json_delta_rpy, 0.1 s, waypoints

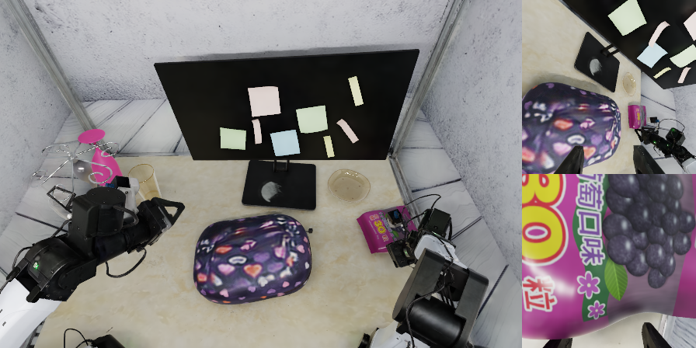R 297 -473 34, 42 -12 -90, 23 -95 23, 54. L 251 138 332, 72 -47 -51, 10 -66 74, 39. Camera -119 -67 888, 65 1 -76, -1 -100 -3

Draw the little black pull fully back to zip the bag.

{"right": {"position": {"x": -13.7, "y": -1.5, "z": 4.9}, "rotation": {"roll": 0.2, "pitch": 0.0, "yaw": -0.3}, "grip": 0.65}, "left": {"position": {"x": -0.7, "y": -0.3, "z": -0.1}, "rotation": {"roll": 0.3, "pitch": -0.1, "yaw": -0.3}}}
